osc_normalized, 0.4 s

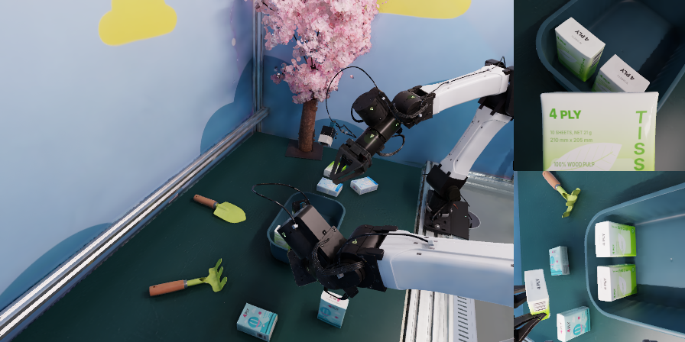R 276 -56 199, 44 60 -66, -5 -72 -69, 49. L 265 156 133, 36 -64 -68, -76 -63 19, 44. Camera 157 611 651, 38 -74 -56, -89 -46 0

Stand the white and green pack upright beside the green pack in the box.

[-0.003, 0.000, 0.003, 0.002, -0.002, 0.001, -0.05, 0.140, -0.499, 0.015, -0.207, -0.231, -0.628, 0.11]
